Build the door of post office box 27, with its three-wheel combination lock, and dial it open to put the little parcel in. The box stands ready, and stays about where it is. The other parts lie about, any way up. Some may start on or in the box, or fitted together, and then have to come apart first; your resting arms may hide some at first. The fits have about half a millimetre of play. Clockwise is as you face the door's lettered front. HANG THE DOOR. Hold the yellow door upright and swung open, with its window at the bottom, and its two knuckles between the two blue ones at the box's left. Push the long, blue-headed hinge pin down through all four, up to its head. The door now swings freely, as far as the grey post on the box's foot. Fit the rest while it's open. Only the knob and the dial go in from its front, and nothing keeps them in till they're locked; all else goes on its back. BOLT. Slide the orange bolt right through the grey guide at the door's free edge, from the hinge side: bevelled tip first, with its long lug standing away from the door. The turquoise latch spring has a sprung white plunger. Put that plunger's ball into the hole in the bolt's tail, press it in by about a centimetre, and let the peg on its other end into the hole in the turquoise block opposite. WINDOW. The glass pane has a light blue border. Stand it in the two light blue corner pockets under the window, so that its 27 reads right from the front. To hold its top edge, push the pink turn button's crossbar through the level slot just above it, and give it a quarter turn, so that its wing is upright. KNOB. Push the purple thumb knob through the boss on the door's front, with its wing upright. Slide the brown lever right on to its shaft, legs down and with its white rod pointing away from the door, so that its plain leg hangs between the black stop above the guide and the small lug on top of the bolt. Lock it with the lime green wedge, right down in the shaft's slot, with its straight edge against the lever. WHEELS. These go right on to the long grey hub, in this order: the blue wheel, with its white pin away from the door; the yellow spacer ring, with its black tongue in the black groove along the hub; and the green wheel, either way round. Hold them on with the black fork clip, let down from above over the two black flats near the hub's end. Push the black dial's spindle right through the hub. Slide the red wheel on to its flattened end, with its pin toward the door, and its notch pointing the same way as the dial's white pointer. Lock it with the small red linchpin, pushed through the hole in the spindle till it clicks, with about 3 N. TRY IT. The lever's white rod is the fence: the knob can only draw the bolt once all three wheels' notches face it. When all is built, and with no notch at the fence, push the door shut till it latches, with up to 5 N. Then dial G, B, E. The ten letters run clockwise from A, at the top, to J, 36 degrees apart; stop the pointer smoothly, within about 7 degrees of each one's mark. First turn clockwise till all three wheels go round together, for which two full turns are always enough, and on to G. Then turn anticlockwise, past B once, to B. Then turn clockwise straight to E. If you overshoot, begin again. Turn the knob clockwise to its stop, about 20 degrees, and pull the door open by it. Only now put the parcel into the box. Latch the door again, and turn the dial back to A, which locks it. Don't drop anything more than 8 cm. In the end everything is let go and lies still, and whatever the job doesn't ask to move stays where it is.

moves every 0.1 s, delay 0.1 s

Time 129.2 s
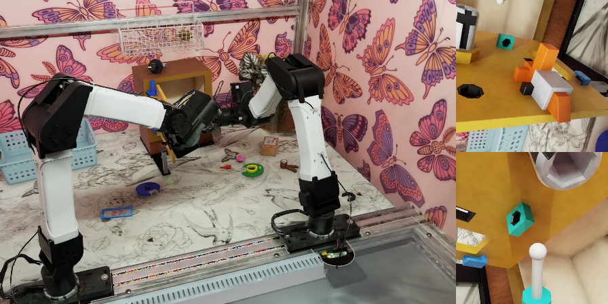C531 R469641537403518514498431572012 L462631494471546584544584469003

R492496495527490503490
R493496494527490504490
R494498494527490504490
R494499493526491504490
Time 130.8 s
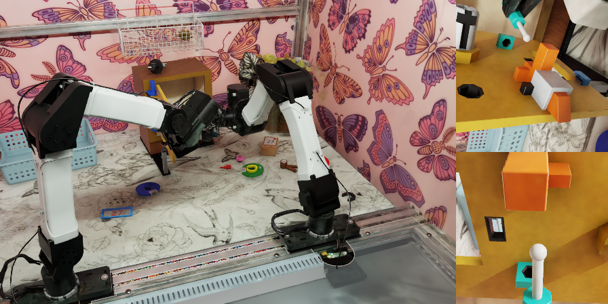C531 R462638532400502493498400497012 L462631494471546584544584469003

R490505497498502499490
R491506499497503499490
R493505501497503499490
R493506503497504499490
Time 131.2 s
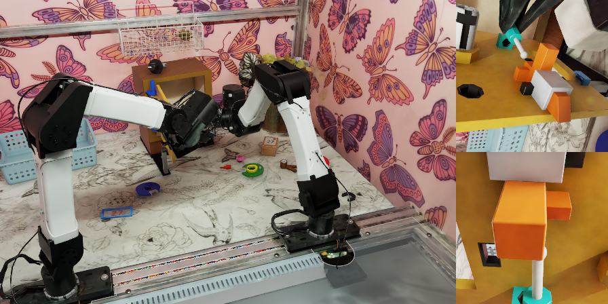C531 R459638530400502491499400496012 L462631494471546584544584469003

R492505503496504499490
R493505503496503499490
R496505503496503498490
R499505505496504498490
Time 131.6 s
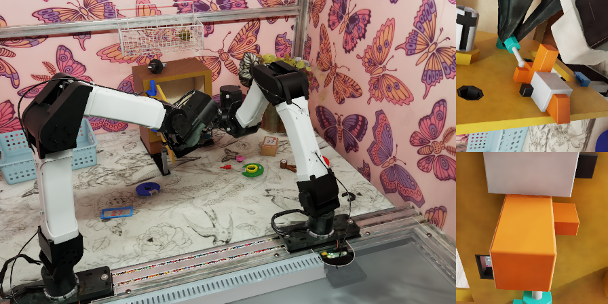C531 R457638529400501491499400496012 L462631494471546584544584469003

R499505504496504498490
R499505504496504498490
R499505505496504498490
R499505504496503498490
R499505502496502499490
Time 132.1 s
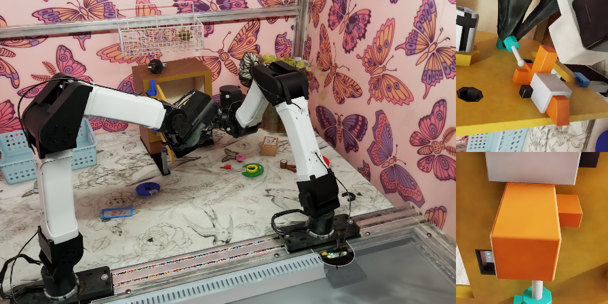C531 R457639530400502494498400497012 L462631494471546584544584469003

R500504500497501499490
R500503499
R500503499
R500503498
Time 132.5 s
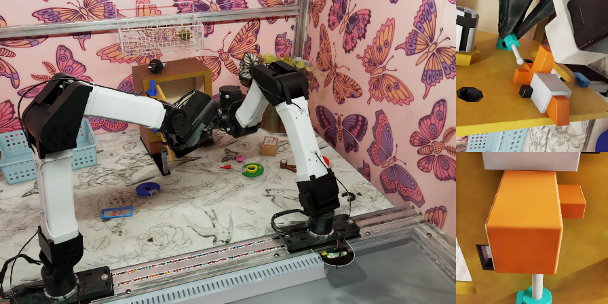C531 R457639531400502495498400499012 L462631494471546584544584469003

R500503498
R500503498
R500503498
R500502498
R500503498
R500502498
R500501498
hold
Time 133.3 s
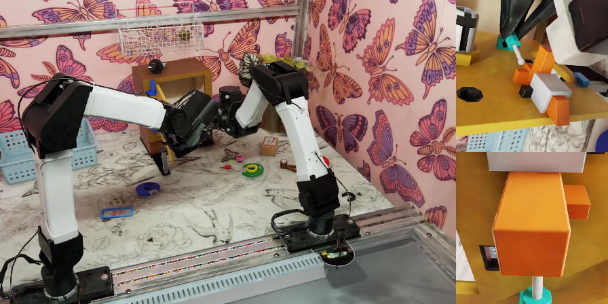C531 R457639530400502495498400499012 L462631494471546584544584469003

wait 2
R501501497
R502501495
R502501496
R502497499
R501494501
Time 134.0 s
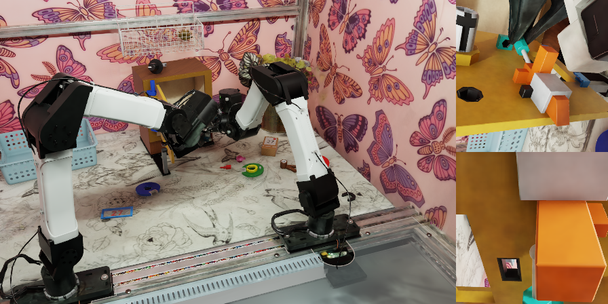C531 R457641529400504495496400501012 L462631494471546584544584469003

R501493502
R502493502
R502493502
R501493502
R501493502
R501494502
R501494502
R501494502
R501494501
R501495501
R501495501
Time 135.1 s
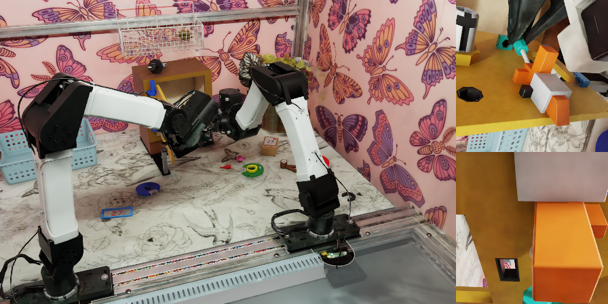C531 R457641529400503495497400500012 L462631494471546584544584469003

R501496501
R500496500
R500497500
R500497500
R500496500
R500497500
R500498500
hold
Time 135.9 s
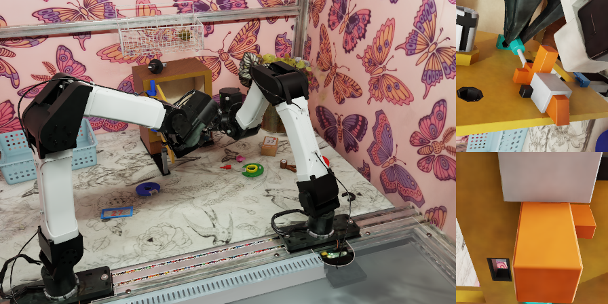C531 R457640529400502495498400499012 L462631494471546584544584469003

R500502500
R500502500
R500502500
R501502500
R503502500
R503502499499499500490
R503503497
R503503497
R503503497
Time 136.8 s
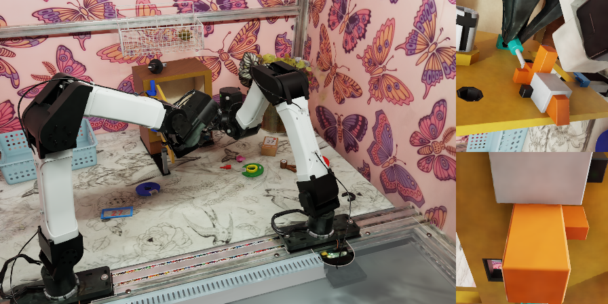C531 R457639529400502494498400499012 L462631494471546584544584469003

R503503498
R503503498
R503503498
R503503498
R502502499
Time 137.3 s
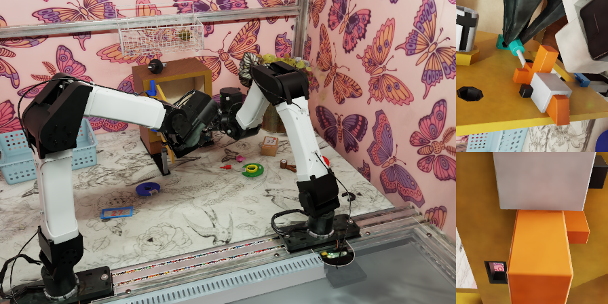C531 R458640528400502494498400499012 L462631494471546584544584469003

hold
hold
hold
hold
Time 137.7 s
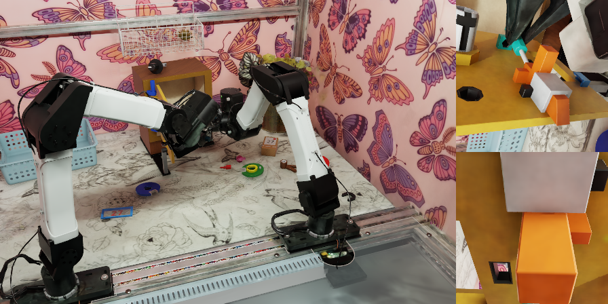C531 R458640528400502493498400500012 L462631494471546584544584469003

R499500499
R498500498
R497499497
R497499497500502500490
R497499497
R498499498
R498499499
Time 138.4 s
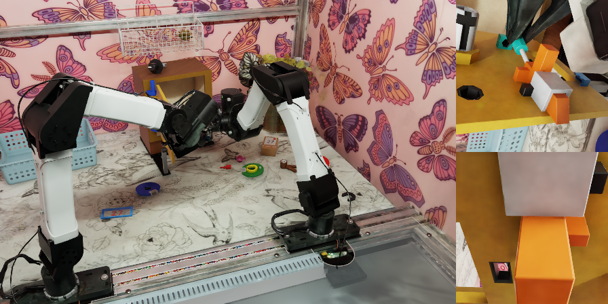C531 R458640528400502495498400500012 L462631494471546584544584469003

R497499499
R497499499
R497499499
R498500499
hold
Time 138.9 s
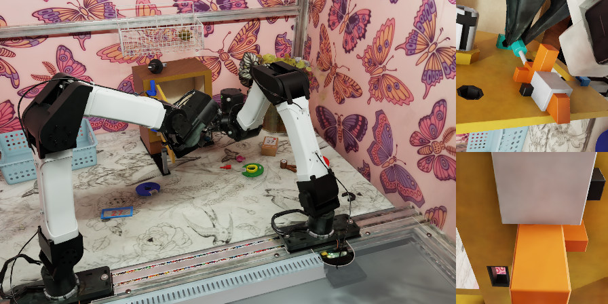C531 R458640527400502495498400500012 L462631494471546584544584469003

hold
hold
R500500499
R499500498
R499500496501499500490
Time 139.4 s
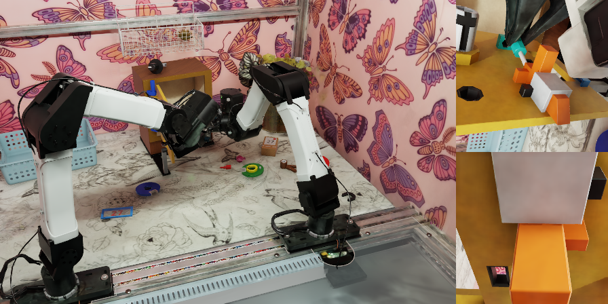C531 R458640527400502495498400500012 L462631494471546584544584469003

R499500494
R500501492
R500501490501498500490
R500501490
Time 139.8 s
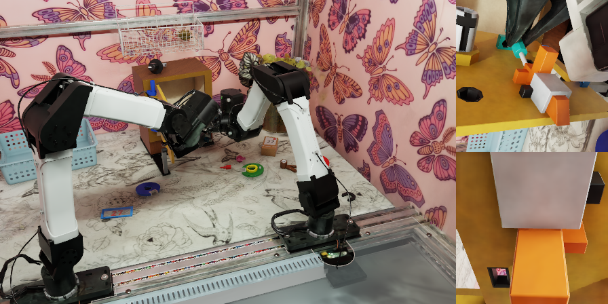C531 R458640527400502497498400500012 L462631494471546584544584469003

R499500491501497500490
R499501492501497500490
R499501493501497500490
R499501493501497500490
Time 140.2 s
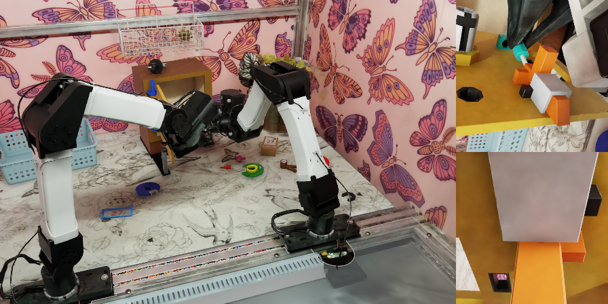C531 R458640526400503497497400500012 L462631494471546584544584469003

R499501493501497500490
R499501493501497500490
R499501493501497500490
R499501494501497500490
R499501495500497500490
R499501496
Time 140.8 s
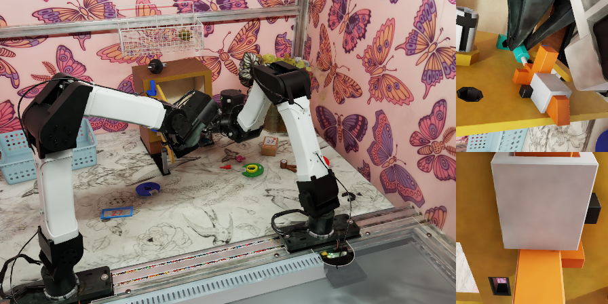C531 R458640525400502496498400499012 L462631494471546584544584469003

R499501497
R500501498
hold
hold
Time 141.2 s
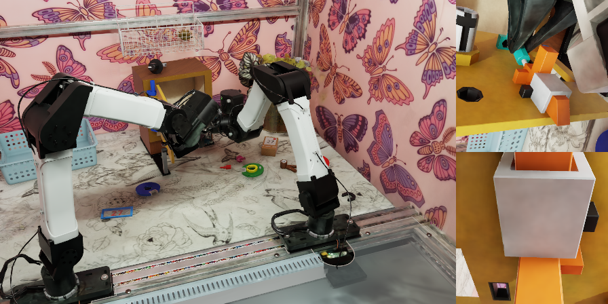C531 R458640524400502495498400499012 L462631494471546584544584469003

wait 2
R500501498
R500501497500499500490
R500501498500497500490
R500501499500495500490
R499501500500492500490
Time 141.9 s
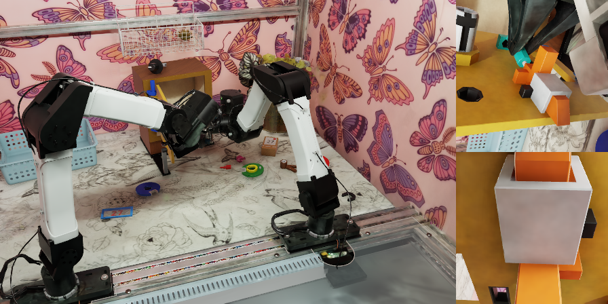C531 R458640524400502493498400499012 L462631494471546584544584469003

R498501502500490499490
R498502503500488499490
R498503502500488500490
R498503501500487500490
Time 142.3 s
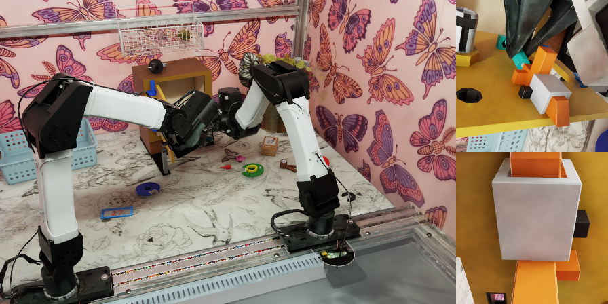C531 R457639523402503483497400499012 L462631494471546584544584469003

R498503500500487500490
R498502501500488500490
R498503501500490500490
R499503501500493500490
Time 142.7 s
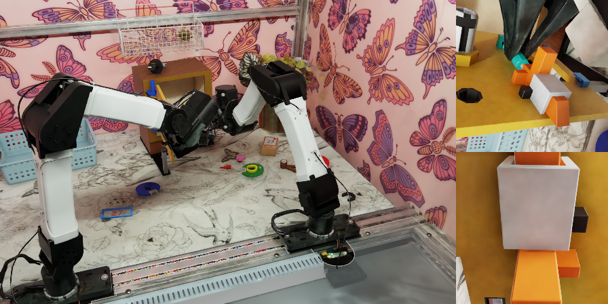C531 R456639523404502472498400498012 L462631494471546584544584469003

R500503501500496500490
R500503502
R500503503
R500502504
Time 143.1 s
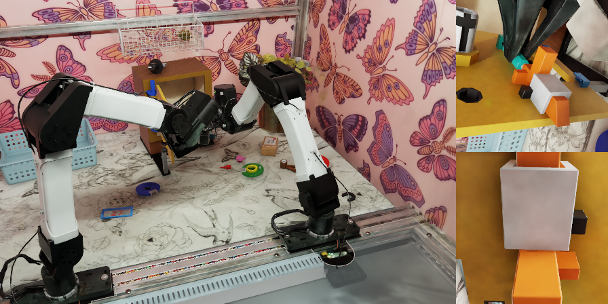C531 R456639523405502469498400498012 L462631494471546584544584469003

R500502505
R499502507
R499502508
R499502510500502499490
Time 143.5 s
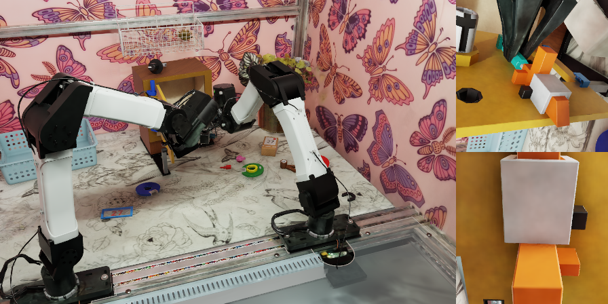C531 R456639523405502467498400498012 L462631494471546584544584469003

R499502511500503499490
R499502511500503499490
R499502511500504499490
R499502510500504500490
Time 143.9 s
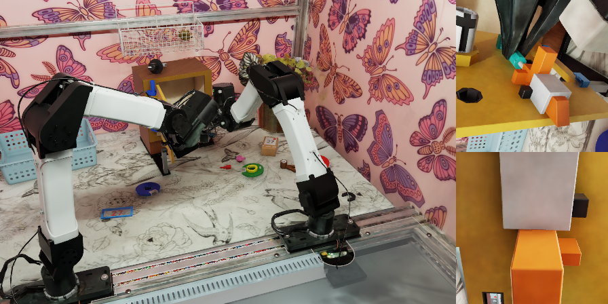C531 R455639524406503467498400498012 L462631494471546584544584469003

R499502510500504500490
R499502510500504500490
R499502510500504500490
R499502510500504499490
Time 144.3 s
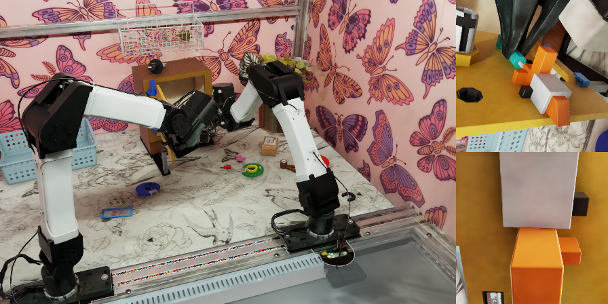C531 R455639524406502467498400498012 L462631494471546584544584469003

R499502510500504499490
R499501509500504499490
R499501507500504500490
R499501506500503500490
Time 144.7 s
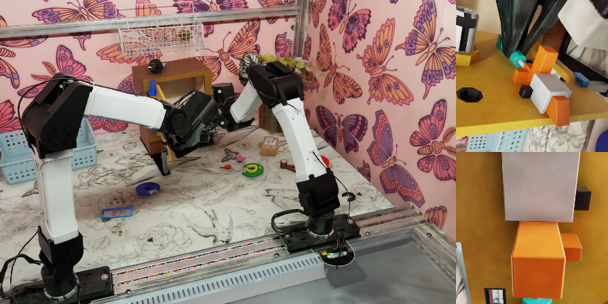C531 R455640525406502467498400498012 L462631494471546584544584469003

R499501505500503500490
R499501504
R500500503
R500500502
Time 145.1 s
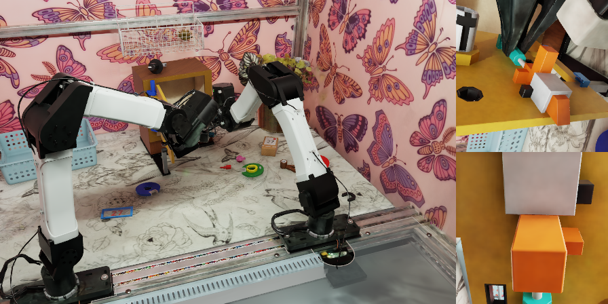C531 R455640525405502468498400498012 L462631494471546584544584469003

R500501502
R499501502
R501503499500500499490 L498502500497500500540
R502505496499498499490 L495505499495501500540
R502505496499498499521 L490510496490502501533
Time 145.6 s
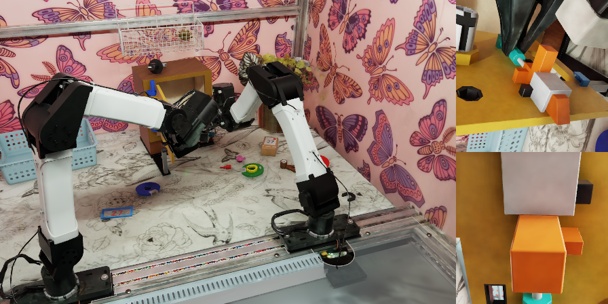C531 R455640525405502468498400499012 L462632494471547583544584468031

R502505496498498499521 L487513493486504501511
R502505495498498499518 L479518489481505502506
R502504493498497499500 L475520485477507502500
R504504493498496499500 L473522480474508502500
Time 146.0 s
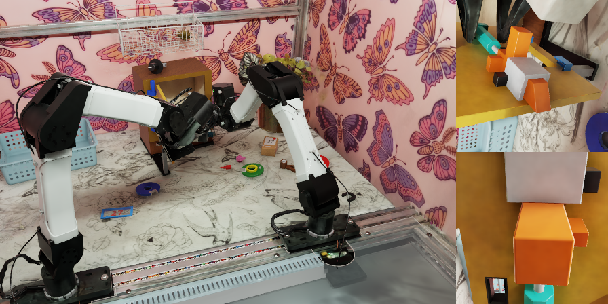C531 R455640527405503470498400498032 L459636493472556578542580457052

R505503494498496499500 L473526477472509503500
R510502497498496499500 L474529475471509503500
R514501498498496500500 L474531474470510504500
R520500501499496500500 L474530473470510503500
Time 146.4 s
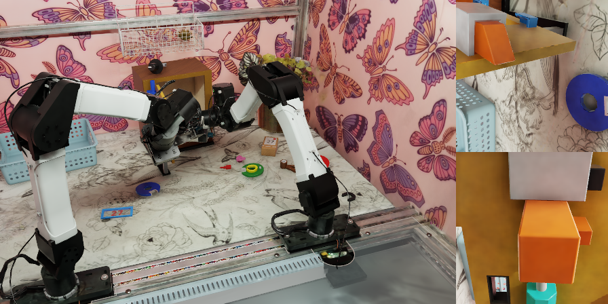C531 R455640527404503471497400498032 L451642489474573564537568437052

R524498502499496500500 L474529473470510503500
R522499499499495500500 L474529472470510503500
R519497495499495500500 L475529471469511503500
R513495491499494500500 L475530471469511503500
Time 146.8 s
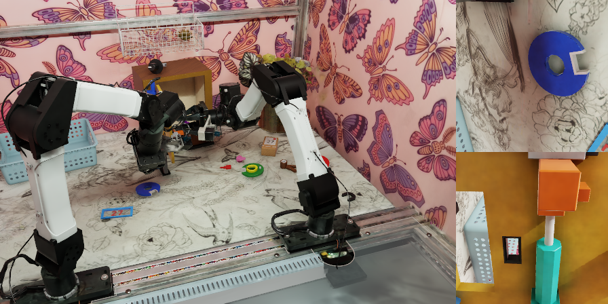C531 R461641531404503472497400498032 L442650483476587543530549418052

R509494489499494501500 L475532471468511503500
R507492488499494501500 L484525476475509502500
R507491489500495501500 L486521478477508501500
R507492489499495501500 L488517480480507500500
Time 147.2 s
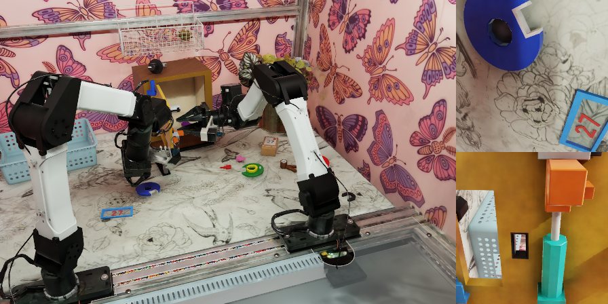C531 R462642531404504472497400498032 L435656479475594525524531408052

R507492490499495501500 L486517481480506501500
R506491491500496501500 L489512485484505501500
R504492494500497501500 L491510486485505500500
R502495496 L493507487487504499500
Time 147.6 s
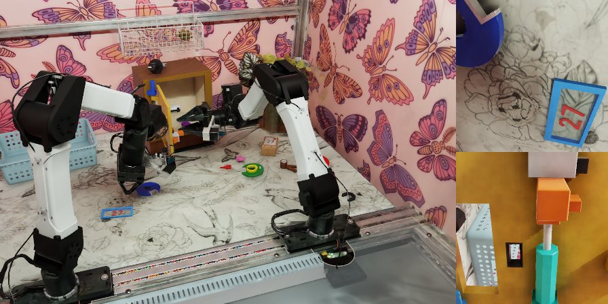C531 R463640529405503468498400498032 L431661475474596512518517403052

L492507489488503499500
R500503500 L492507488488503500500
R500502501 L494507488488503500500
R500502501 L494507488488503500500
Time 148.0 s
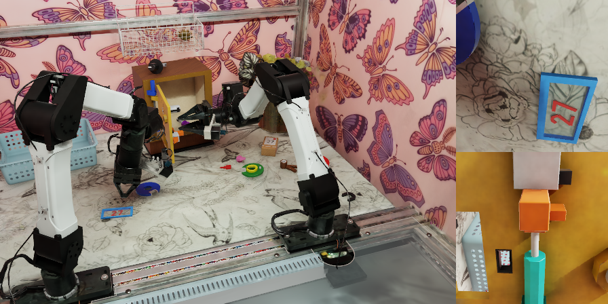C531 R463639528406502467498400498032 L429663474474596507517511402052

R500502501 L493507488488502499500
R500502501 L494505489490502499500
R500502501 L496503490492501499500
R500502501 L499501491493501499500
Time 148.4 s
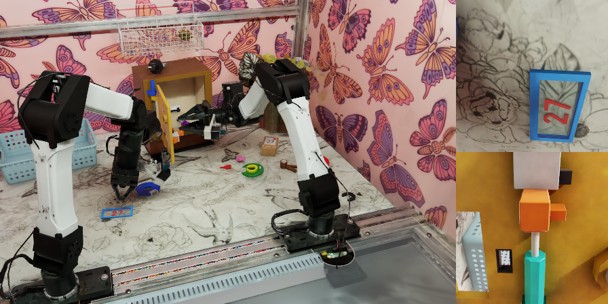C531 R463639528406502467498400498032 L428664473474596502515506401052

R499502501 L499501491493501499500
L499501492493501499500
R499502501 L499501492494501499500
L499501493495500500500
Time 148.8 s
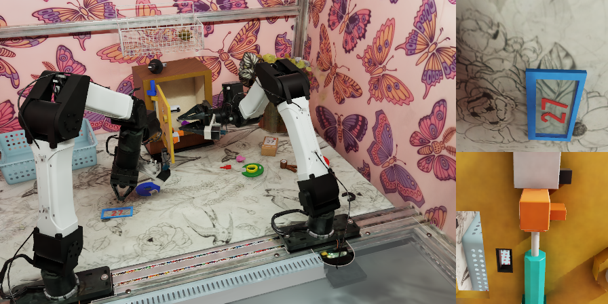C531 R463639528406502467498400498032 L428664473474597500514504401052

L499501494496500500500
L499501497
hold
hold
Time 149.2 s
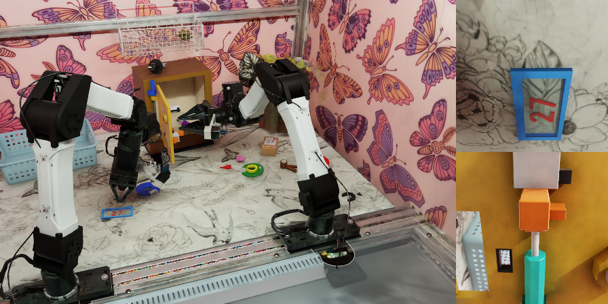C531 R463639528406502467498400499032 L427665471474597496514500401052

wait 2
L499503501
L498506500
L495514499
L494522498
L494521497
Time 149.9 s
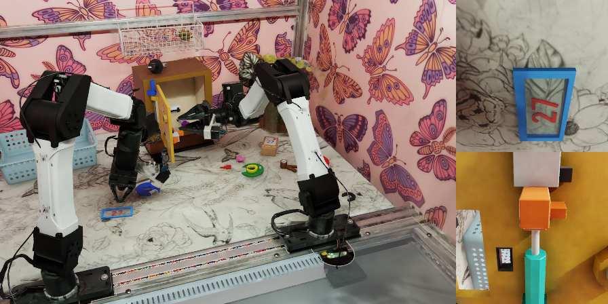C531 R463639528405502468498400499032 L426666471474597496514500401052

L495521498501500501500
L496518500
L495518499
L495517499
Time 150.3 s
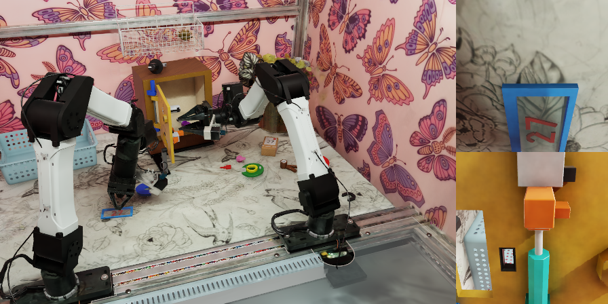C531 R463640528405503468498400499032 L426671470474597496514499401052

L495515499
L496514499
L495514499
L496512499
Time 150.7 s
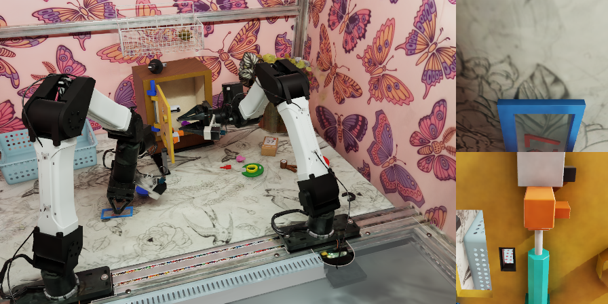C531 R463640528405502468498400499032 L425674470475597496514500401052

L496512498
L496511497
L496509497
L496507497
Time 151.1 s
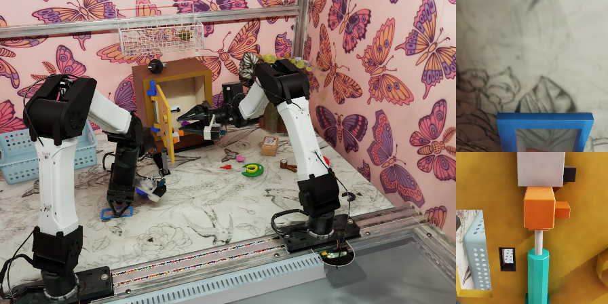C531 R463640528405502468498400499032 L424676470475597497514500401052

L497506498
L497505497
L497505497
L497504497
